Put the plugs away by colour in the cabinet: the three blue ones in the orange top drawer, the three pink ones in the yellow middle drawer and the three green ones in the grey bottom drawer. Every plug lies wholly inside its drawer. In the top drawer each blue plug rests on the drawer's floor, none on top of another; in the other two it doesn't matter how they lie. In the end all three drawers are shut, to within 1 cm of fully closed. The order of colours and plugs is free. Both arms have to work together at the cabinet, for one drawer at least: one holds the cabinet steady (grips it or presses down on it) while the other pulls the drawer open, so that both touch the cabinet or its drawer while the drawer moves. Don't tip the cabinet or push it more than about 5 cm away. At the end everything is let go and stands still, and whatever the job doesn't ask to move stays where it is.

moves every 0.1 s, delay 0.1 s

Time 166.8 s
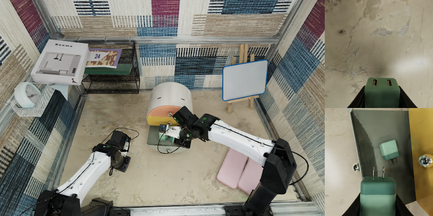C550 R517689359468590530524477594042 L450708336496597526593513466041

R500503537510503500490 L519496506499532500490
R502510534509503500490 L520496505499533500490
R501515530508503500490 L519497503498533500490
R499518522506501500490 L519497503498533500490
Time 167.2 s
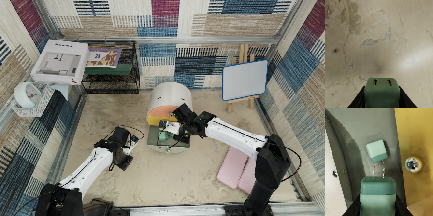C550 R517693367470588535527472592042 L454707339501597525581514443041

R499522514504501499490 L519497503497533500490
R499524511503500499490 L519497503498533499490
R498523510503500499490 L519497503498532499490
R499515509503500499490 L515498500498524499490
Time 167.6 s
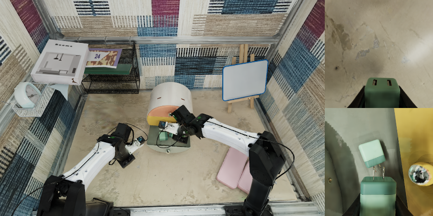C550 R517699370470588536527471592042 L457706341505597522562514423041

R499513509503500499490 L514498499498520498490
R500511508503500499490 L513498499498516498490
R501513508503500499490 L513499499498515498490
R502513506 L512499499499513498490
